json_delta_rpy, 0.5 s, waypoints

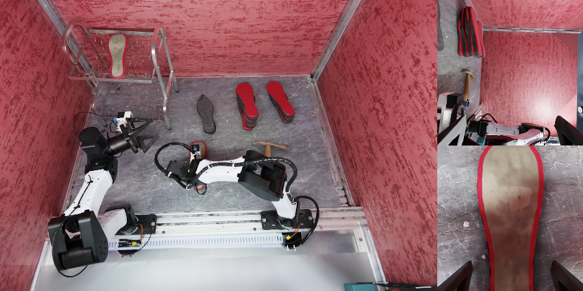R 213 43 20, 49 -1 -87, 0 -100 1, 87. L 275 186 265, 45 -89 -1, 2 0 100, 94. Camera -148 -24 955, 46 -2 -89, -4 -100 1

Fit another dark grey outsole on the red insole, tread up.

{"right": {"position": {"x": -0.8, "y": 0.3, "z": 10.0}, "rotation": {"roll": 0.3, "pitch": 0.4, "yaw": 0.0}, "grip": 1.00}, "left": {"position": {"x": 0.1, "y": 0.1, "z": 0.3}, "rotation": {"roll": 0.0, "pitch": 0.1, "yaw": 0.1}, "grip": 1.00}}
